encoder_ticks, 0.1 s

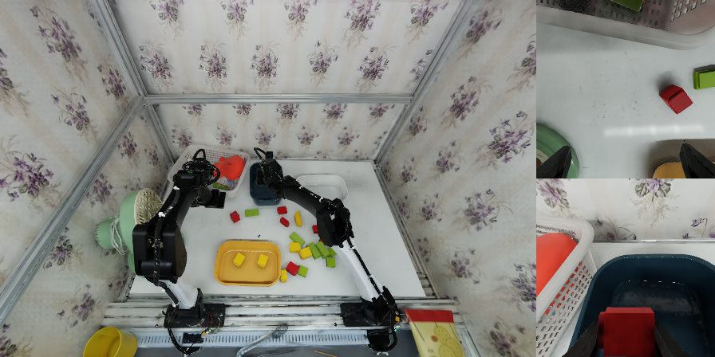R joints 35 150 129 -14 15 23, 579 73 98, 80 27 -53, 19 -96 -21, 42. L joints -3 99 83 -60 1 1, 369 287 141, 26 -1 -97, -5 -100 0, 89. Camera -123 64 889, 64 -1 -77, -1 -100 1
2446,3756,3518,1887,2220,2314,42,2011,3171,2992,1367,2057,2057,89

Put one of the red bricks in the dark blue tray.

2446,3796,3551,1855,2220,2315,0,2011,3171,2992,1367,2057,2057,89
